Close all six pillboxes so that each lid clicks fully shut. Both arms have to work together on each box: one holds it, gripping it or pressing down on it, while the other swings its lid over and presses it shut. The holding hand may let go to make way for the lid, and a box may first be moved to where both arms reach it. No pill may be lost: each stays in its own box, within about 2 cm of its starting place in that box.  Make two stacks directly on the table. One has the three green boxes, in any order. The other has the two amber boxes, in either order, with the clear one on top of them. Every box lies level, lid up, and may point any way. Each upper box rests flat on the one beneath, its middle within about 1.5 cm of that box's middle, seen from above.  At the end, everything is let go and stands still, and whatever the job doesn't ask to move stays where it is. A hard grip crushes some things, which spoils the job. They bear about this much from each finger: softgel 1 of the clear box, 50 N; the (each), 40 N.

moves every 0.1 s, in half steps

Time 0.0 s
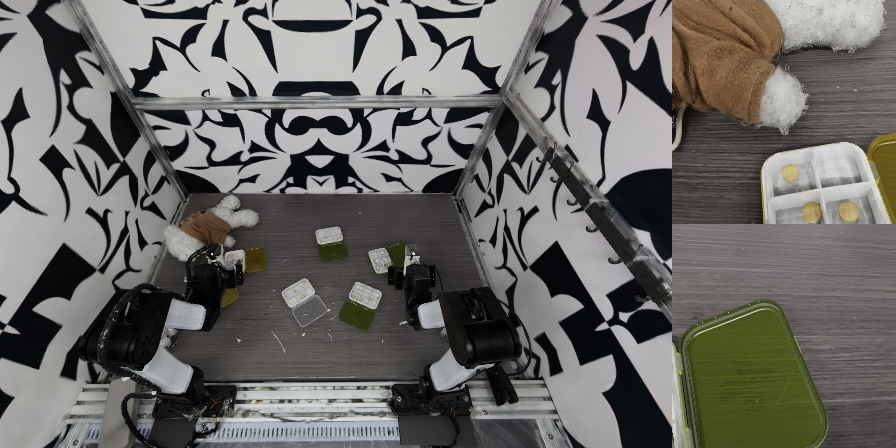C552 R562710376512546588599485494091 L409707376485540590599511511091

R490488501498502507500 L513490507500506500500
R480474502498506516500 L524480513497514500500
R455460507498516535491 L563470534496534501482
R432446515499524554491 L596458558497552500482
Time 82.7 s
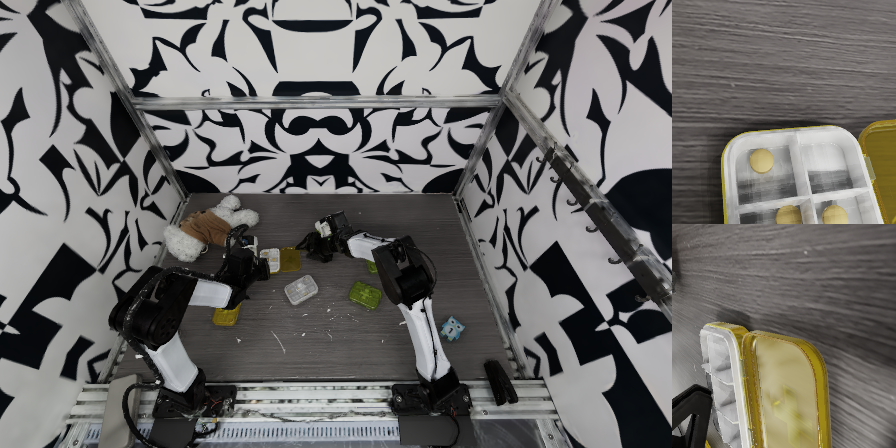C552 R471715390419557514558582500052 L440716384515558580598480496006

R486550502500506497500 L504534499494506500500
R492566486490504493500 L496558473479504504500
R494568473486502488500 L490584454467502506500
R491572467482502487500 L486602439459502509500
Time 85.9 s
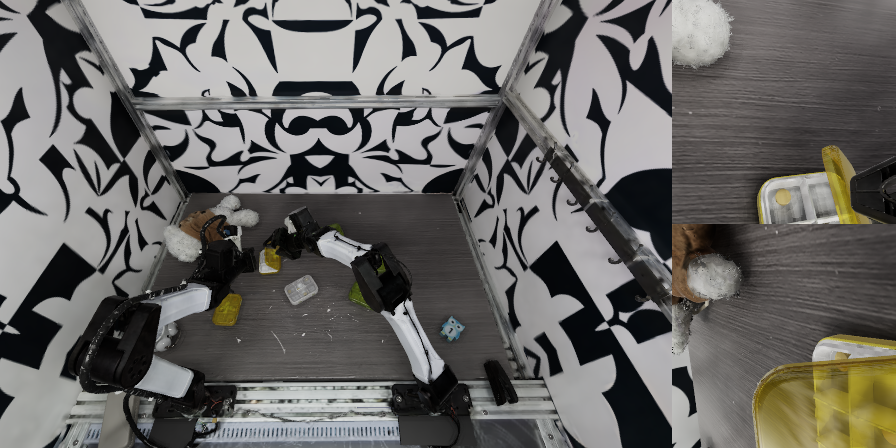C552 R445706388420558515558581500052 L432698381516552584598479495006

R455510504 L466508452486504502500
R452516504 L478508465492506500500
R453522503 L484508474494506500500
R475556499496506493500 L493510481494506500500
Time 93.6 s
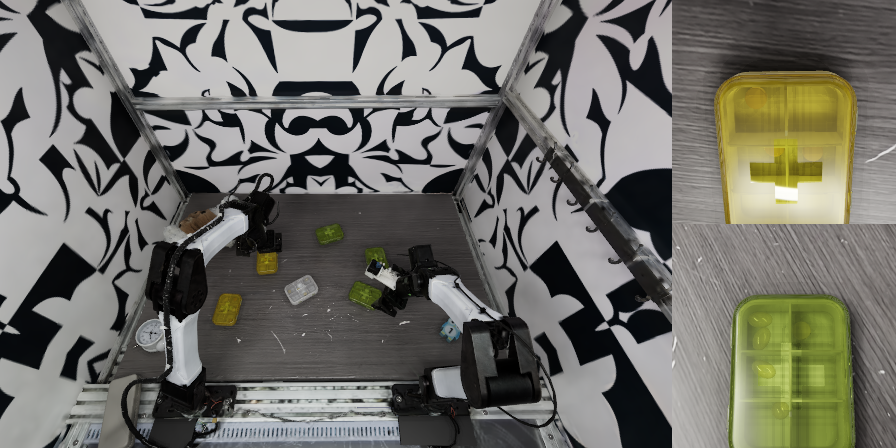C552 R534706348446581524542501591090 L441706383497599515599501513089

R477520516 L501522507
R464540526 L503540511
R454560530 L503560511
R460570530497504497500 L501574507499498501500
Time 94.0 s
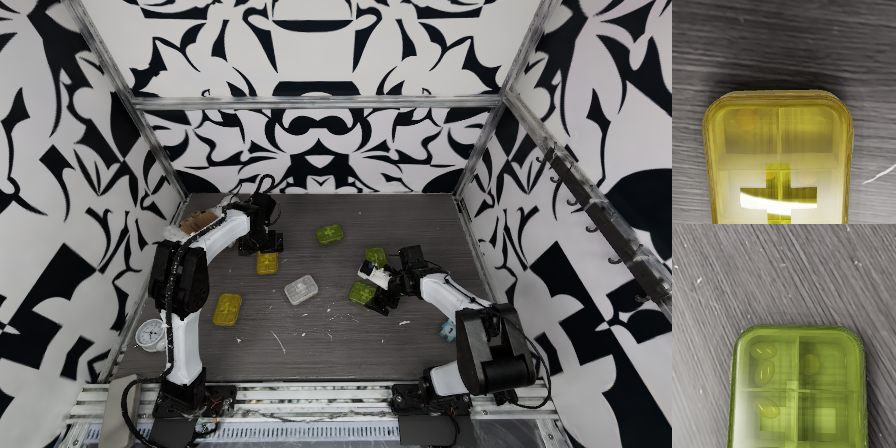C552 R528711350444580522539503592090 L442710385497599517599500513089

R469566532502506496500 L500578503
R484554529504508496500 L500564503
R491544525506508494500 L498550504
R498532521504508496500 L498534504
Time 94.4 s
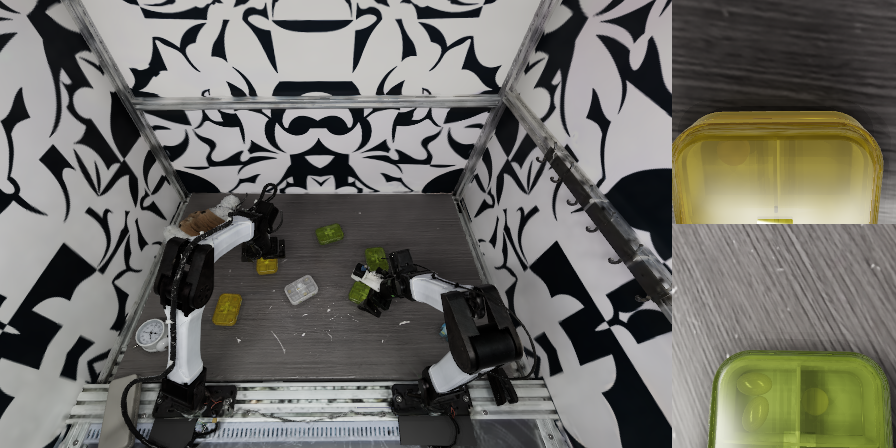C552 R524718353444580522540503591090 L442718385497599516599501513089

R500526517504506496500 L499528501
R503520511503506494495 L499522499499500501495
R504520507500504494495 L497520494497500500495
R504518504499504493493 L496518493496500501493
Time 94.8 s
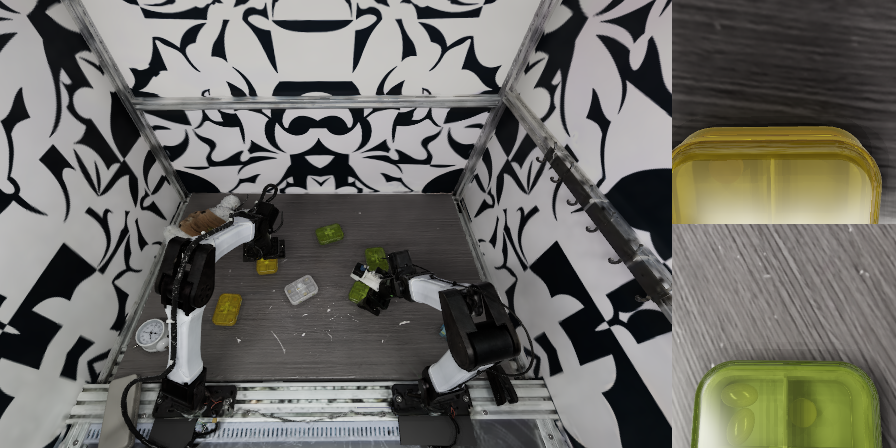C552 R524719354444579524541501591085 L442719386497598517599500513085

R504518504499504493493 L496516493497500500493
R504518504499504493493 L497516491496500501493
R504518504497504494493 L497516491496500501493
R503514503499502496493 L497514491496500501493
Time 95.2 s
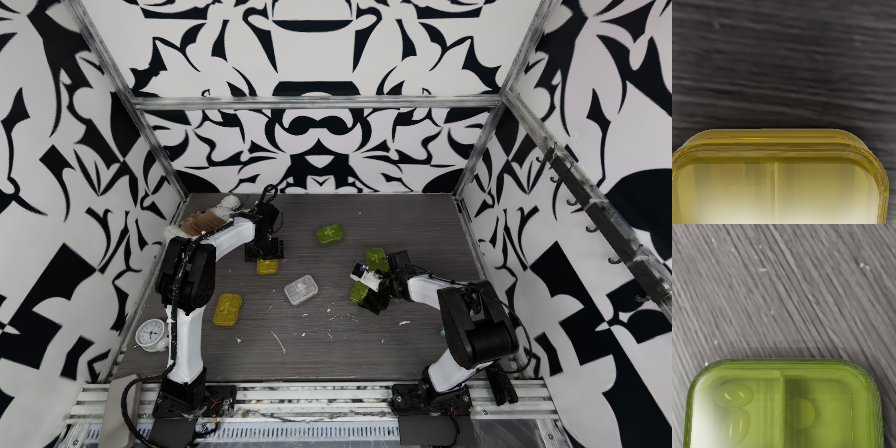C552 R524720354445580524542501591076 L442720386497599517599501513076

R503508503500502497493 L499512493497500500493
R503502503501502499493 L499506496500500500493
R501502501501500499493 L501502499500500500493
R500502500500500500495 L501502499500500500495
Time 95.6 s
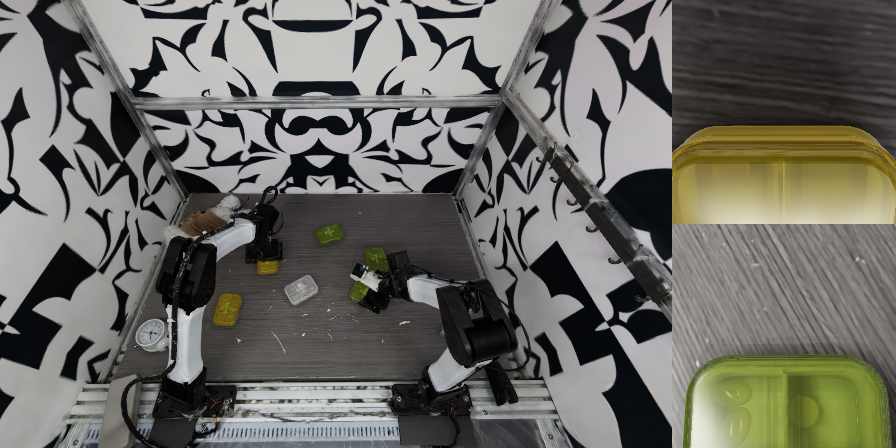C552 R524721355446581525543501590071 L442721385497599516599501513071

R501502499500500500495 L500502500500500500495
R501494499500500500506 L500494500500500500506
R501486499 L500484500
R500486497 L500486500
R500486497 L500486500
R500488497 L500486500
R501486499 L500486500
R501486499 L500486500
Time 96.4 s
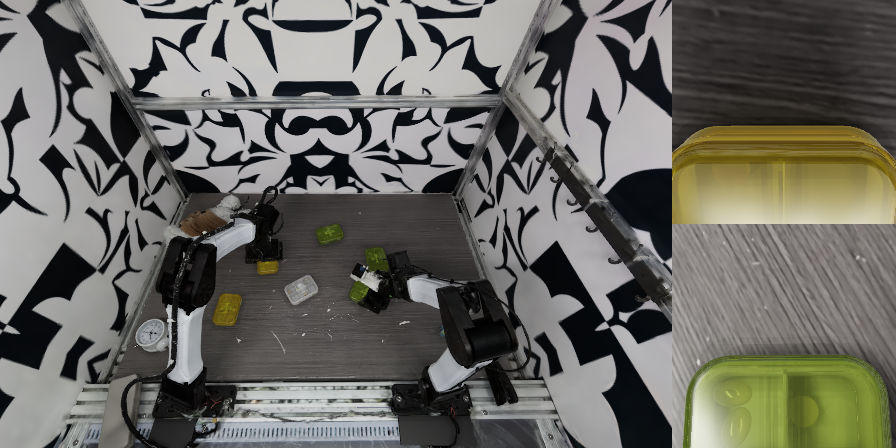C552 R524721354447581524543501590071 L442721385497599516599501513071

R500488500 L500486500
R498488504 L501486501
R497488508 L501488504
R496488510 L501488507
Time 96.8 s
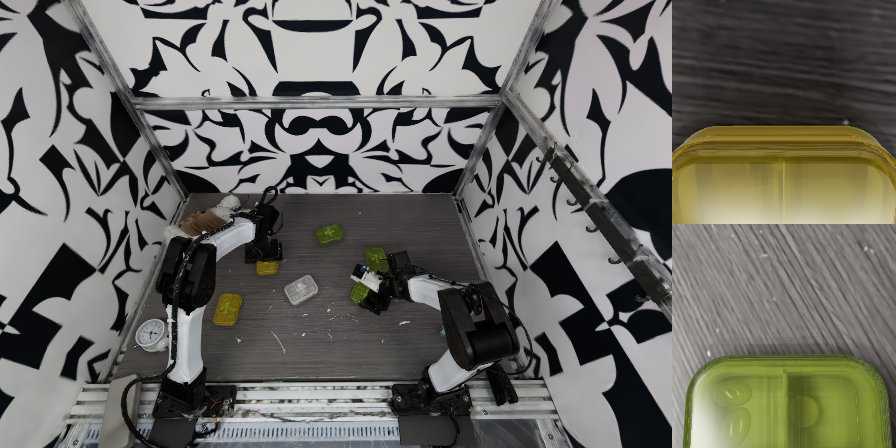C552 R525720353447582523543502590071 L441721384496599514599502513071

R496490510 L501490507
R497494506 L503492506
R498498504 L503492506
R497498503 L503492506
R497498503 L500492506
R497498503 L501494504
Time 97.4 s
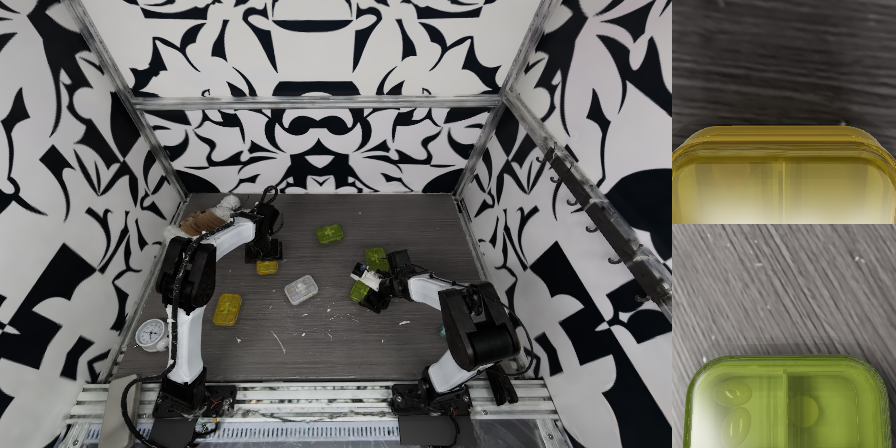C552 R525719354447581524543501590071 L441720385496599514599502513071

L501494504
L501494504
L500494503
L501494501
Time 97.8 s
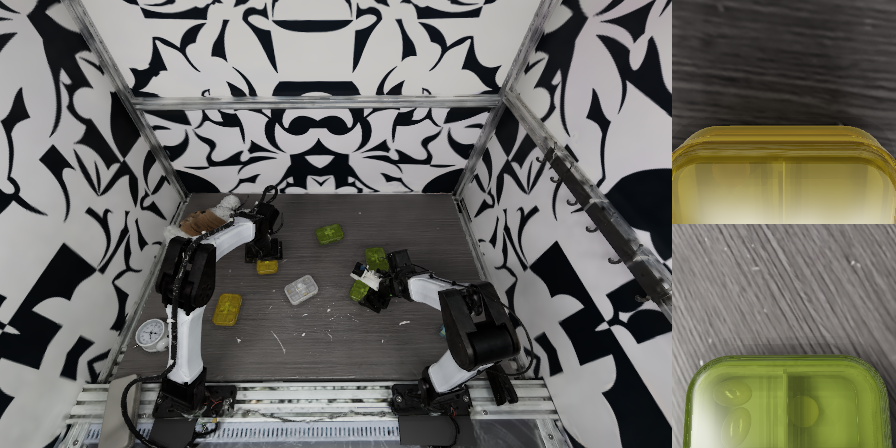C552 R524719354447581525543500590071 L442720385497599515599501513071

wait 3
L499504499
hold
hold
R500482500 L500484497
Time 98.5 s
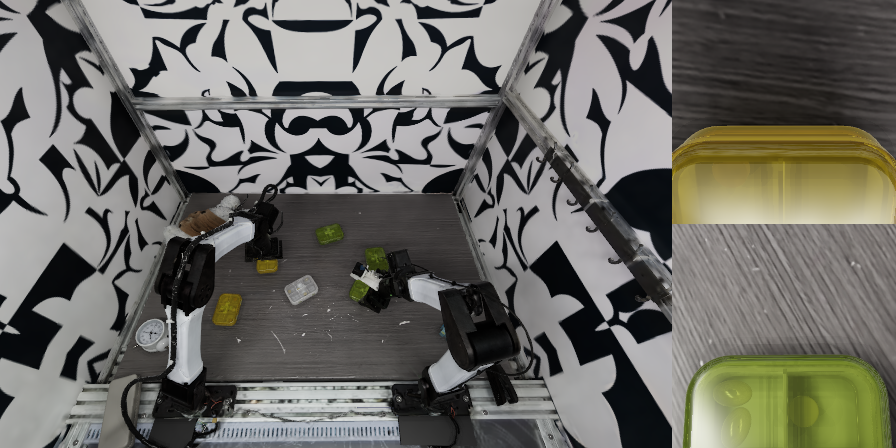C552 R524719354447581525543500590071 L442719385497599516599501513071

R500464500 L500466497
R486444535500504500500 L481448463500504500500
R473434570497510500500 L464434427500506500500
R459448608494516500500 L442442378497512500500
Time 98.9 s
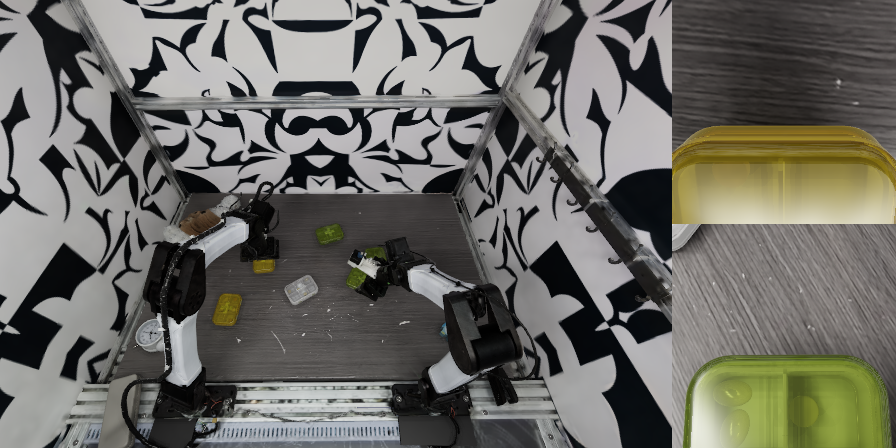C552 R520707363445578530543497590071 L439711379498598518599500512071

R457474626489524497500 L427460357496514501500
R460504629483530494500 L422484348493516501500
R463514632483532491500 L426496350493518501500
R466514629486532491500 L437502364494520500500
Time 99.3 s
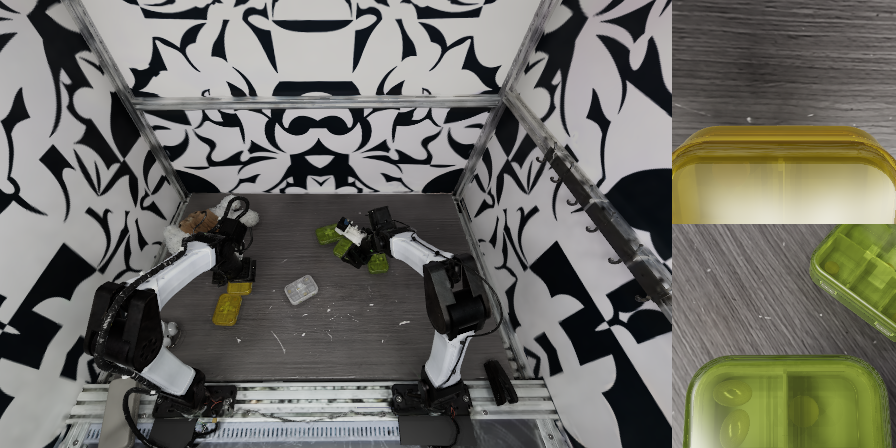C552 R510702387446577534552498586071 L426704355498598518600501506071

R470514625489532491500 L442504373496520498500
R481520599487528493500 L453508393493518498500
R490526576486524491500 L463512409492516500500
R502534545486520491500 L479516434489514500500
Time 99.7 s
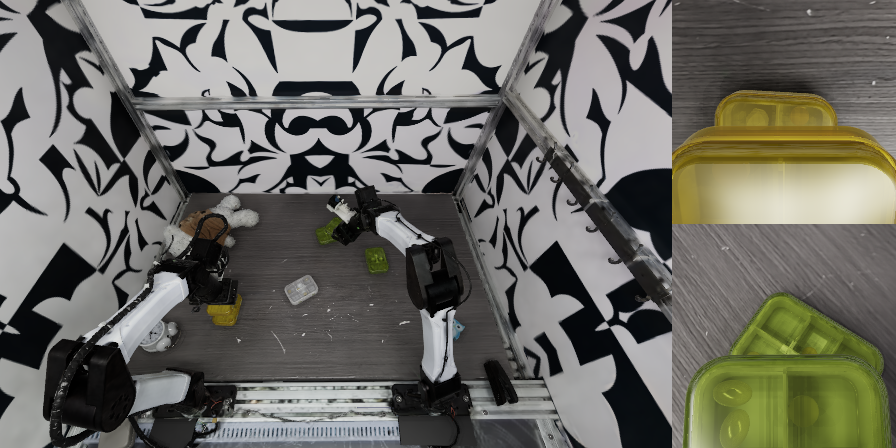C552 R504699405449577539560499580071 L418702340499598522600501500071

R506536527488516490500 L487518452489512500500
R511538509489512491500 L495518469487508498500
R513536505489508491500 L498520477487506498500
R511534503492508491500 L502518482489504497500
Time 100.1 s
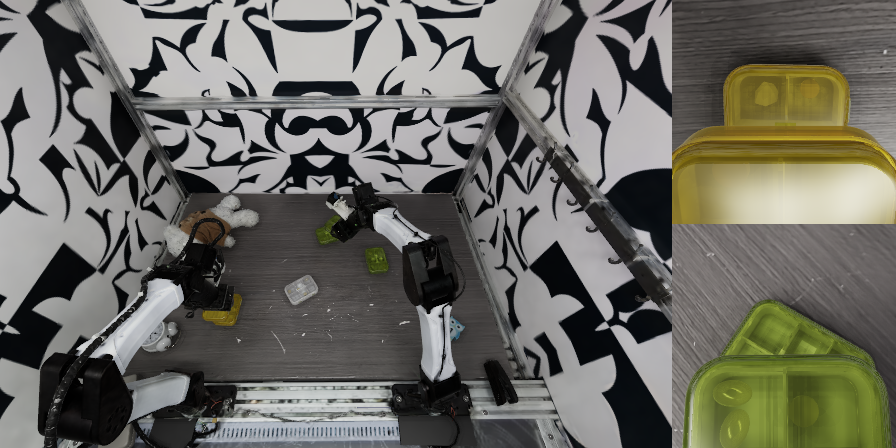C552 R503700406451578538562500578071 L417702337499598521600502497071

R513534505493506493500 L502518482490504498500
R513532505493506493500 L500518483490502498500
R511532506493506493500 L500518483490502498500
R510530504496506493500 L500514486492500497500
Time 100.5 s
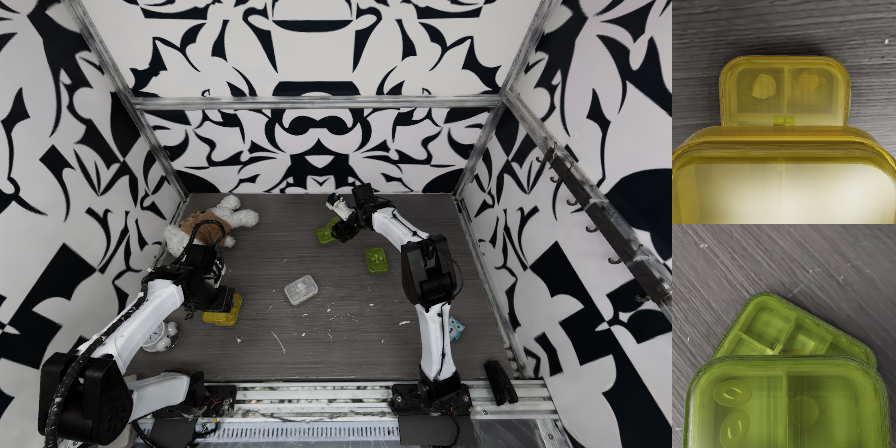C552 R504702406453580537563501578071 L417703336500598519600501496071

R508518503497504494500 L502512490493500498500
R506506500 L502508496
L501506499
hold
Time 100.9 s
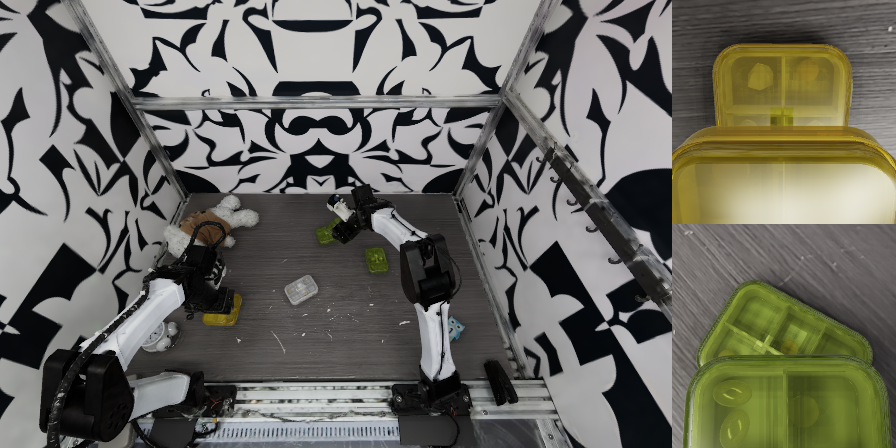C552 R505704407455581537564500577071 L417704335500599516600501496071

hold
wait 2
R486508511 L501506507
R473516521 L501514516
R454528536 L501526524501502501500
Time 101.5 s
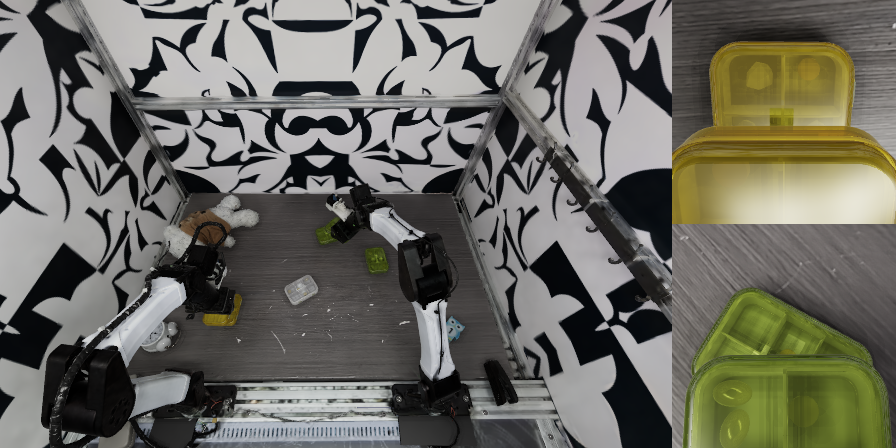C552 R504705408455581537564500577071 L417705335500599515600501496071

R445536541 L501534535
R448538538 L501538535506502500500
R458538531 L501538535507502499500
R477528522 L499530528507502499500
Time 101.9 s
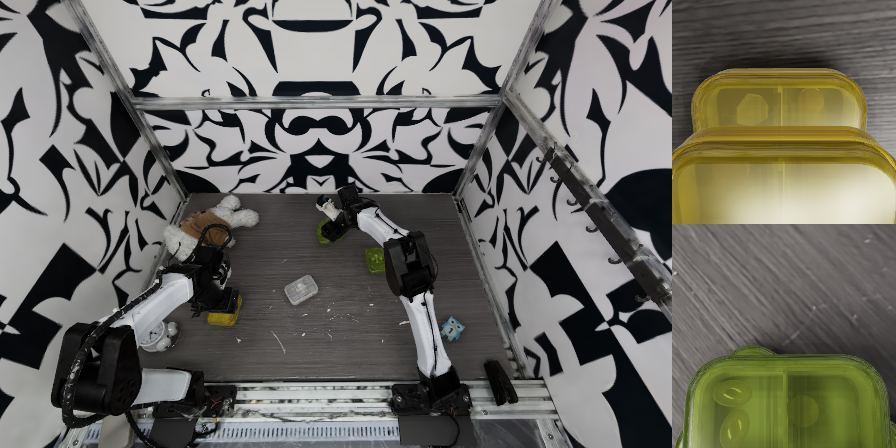C552 R495713414455582536563501577071 L417712338500599513600501495071

R487520515 L499522525510500499500
R494510511 L499514520508500500500
R496502510 L501508516507500499500
R496498510 L500504514
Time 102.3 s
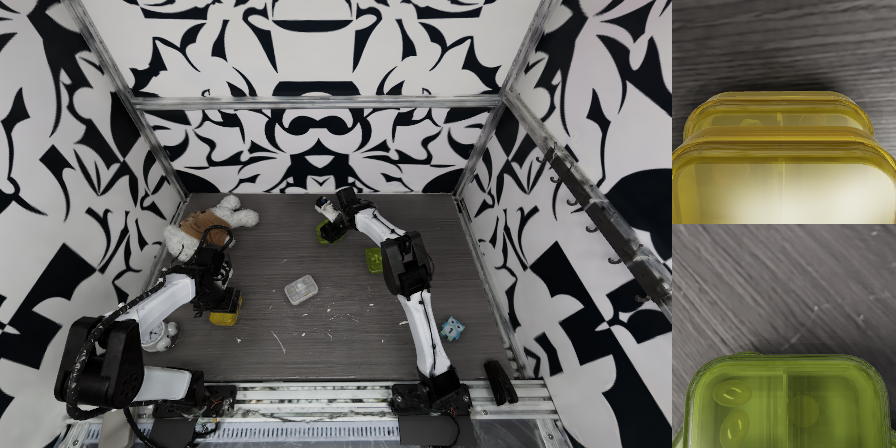C552 R494715415456582536564501577071 L417715340500599515600501495071

R494498508 L500502511
R494498508 L498502507
R494498508 L498502507
R494498508 L497502506
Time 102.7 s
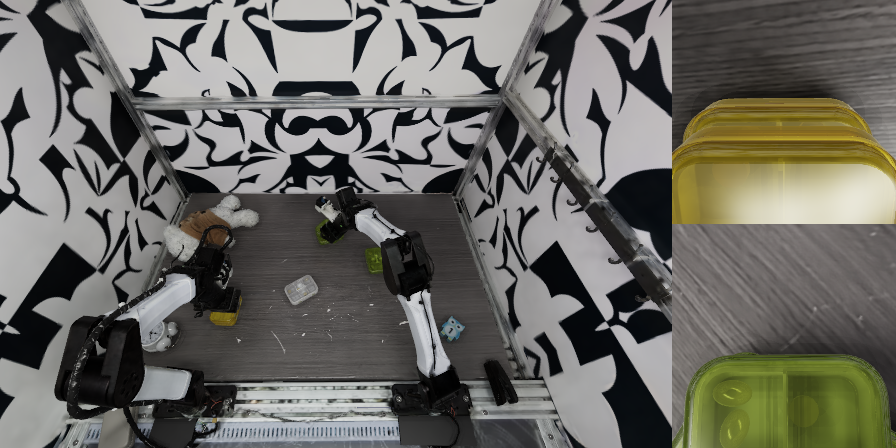C552 R494715415456582536564501577071 L417715340500599515600500495071

R494498508 L498500504
R496500507503498503520 L500502503501500501520
R497502503501498501520 L500504503501500501520
R499502501501498501513 L500504500500500500513
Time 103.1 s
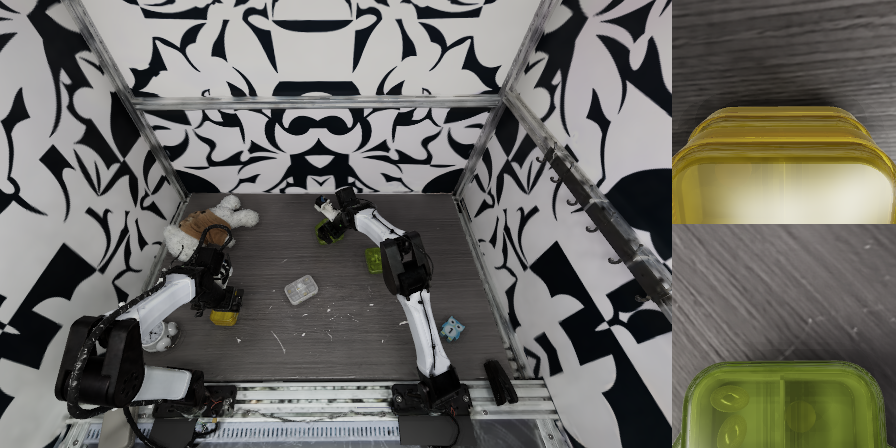C552 R494715416455581537564500577090 L417715341500599517600500495089

R500504497 L501504499
R500504497
R500506494
R502508493
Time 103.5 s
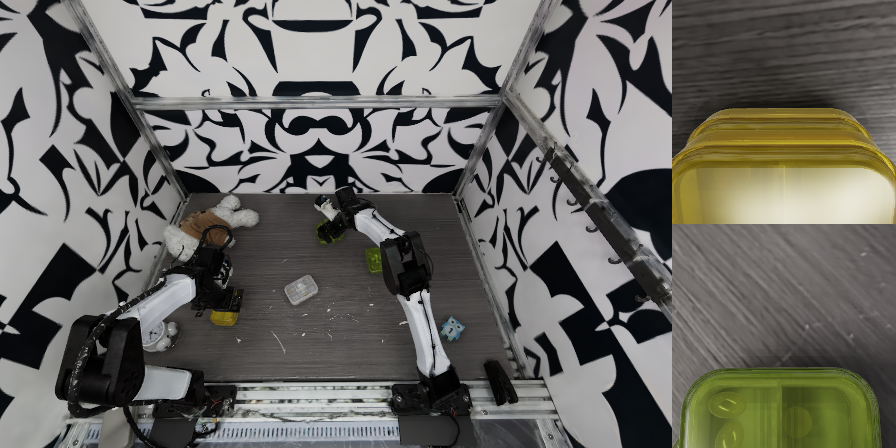C552 R493715417455581538564500577090 L417715341500599517600500495089

R502508493
R502508493
R502508493
R502508493
R502506493
R502506496
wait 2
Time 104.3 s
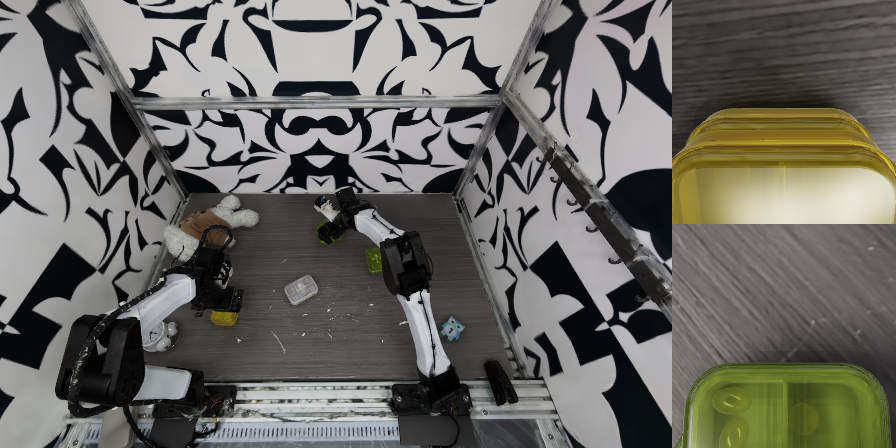C552 R493715416454581537564500577090 L417715341500599516600500495089

hold
R501484499 L499484499
R501466499 L499468499
R510428493500504500500 L517438506500510500500
R516390491503508500500 L536408518504518499500
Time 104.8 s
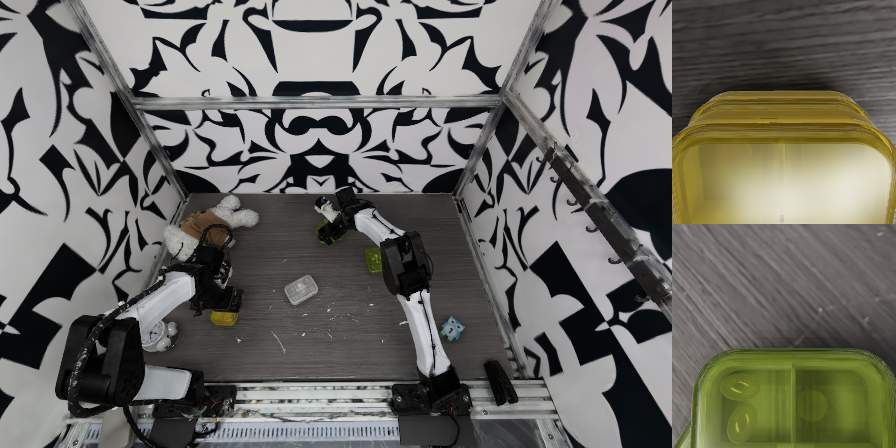C552 R494715415455582535563502577090 L417714340500599513600500495089

R555390462504528502500 L578410533507540499500
R591390436510546502500 L612428534504558499500
R620410417513560502500 L635456532500570500500
R628428431518568502500 L639476533496574501500
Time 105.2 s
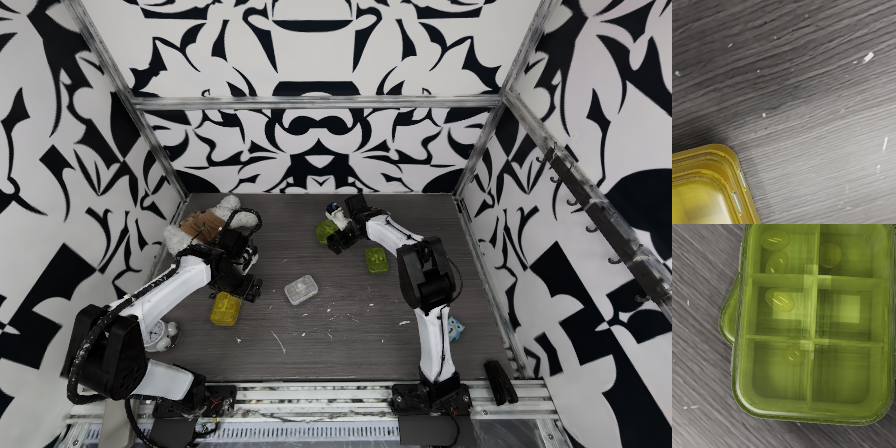C552 R506708397463586536575504566090 L436702347506599516593500464089

R629450447521572502500 L638486537499574501500
R629464447521574502500 L639486542500576500500
R620466449521570502500 L631492539501572499500
R614464455523566503500 L624496537503570497500
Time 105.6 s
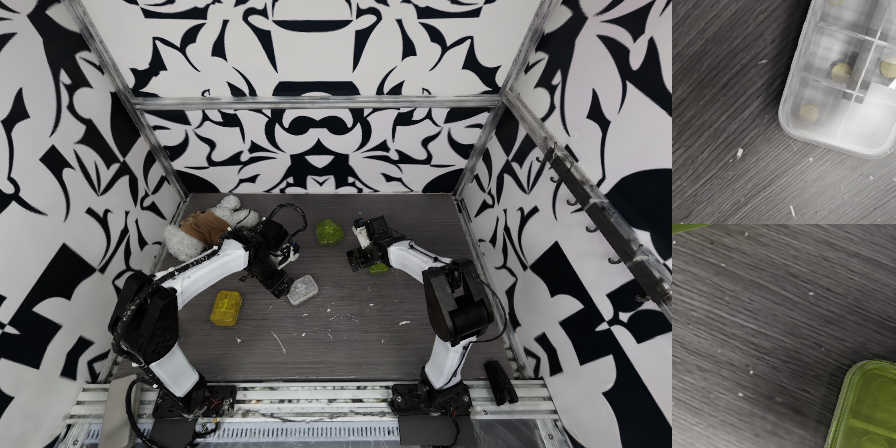C552 R525710382478586546591502541090 L459703354510599511574500432089

R594460474523556503500 L597506527501558499500
R580464482521550502500 L577510523501548499500
R554464499518538502500 L549510514500532497500
R540466504517528500500 L531506509500520497500
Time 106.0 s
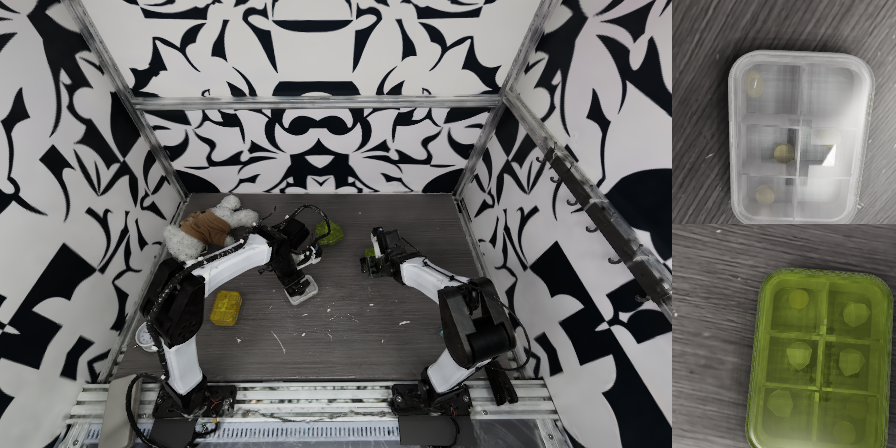C552 R535710375487585551597501523090 L469706356511599508558500418089

R527464513517520500500 L517498506502512496500
R521464516516514499500 L515492507504508496500
R517464517514512500500 L515490507504506496500
R515464516514510500500 L514490509503504494500
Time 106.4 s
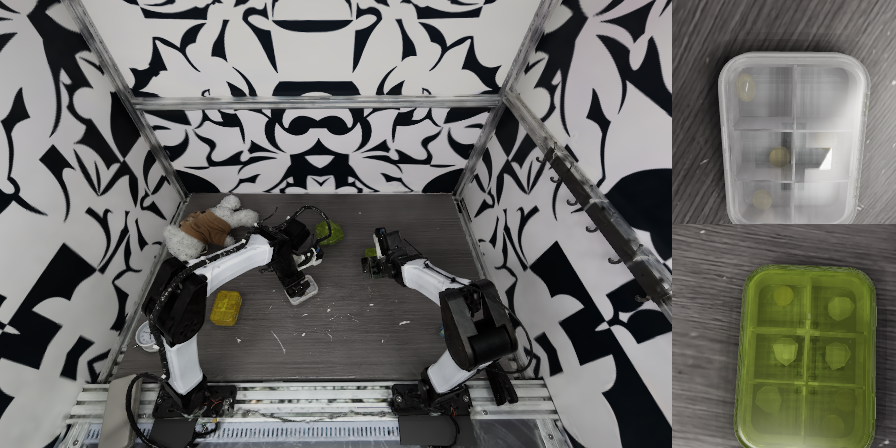C552 R537710375489584552598501519090 L470707356511599507555500416089

R515464516514510500500 L514490509503504494500
R514464517514510500500 L514490509503504494500
R511470514513508499500 L513490507504502496500
R508482509507506499500 L510492507
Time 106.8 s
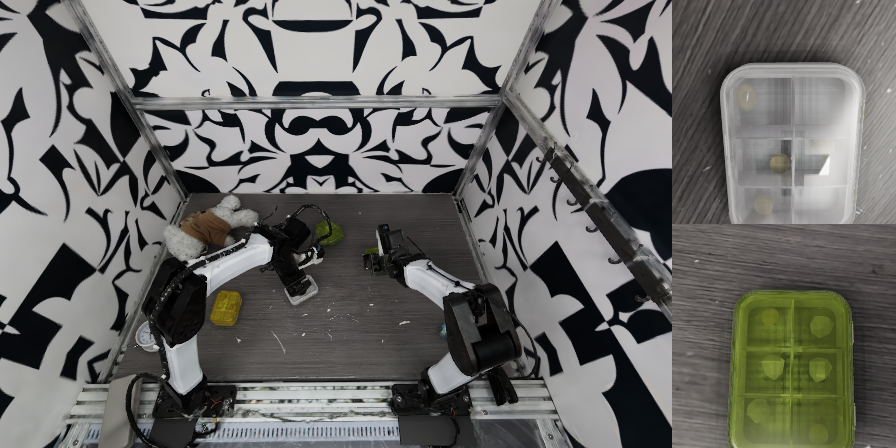C552 R538706377491581557599500516090 L471706357513599508554500416089

R504494504 L506496503
hold
hold
hold
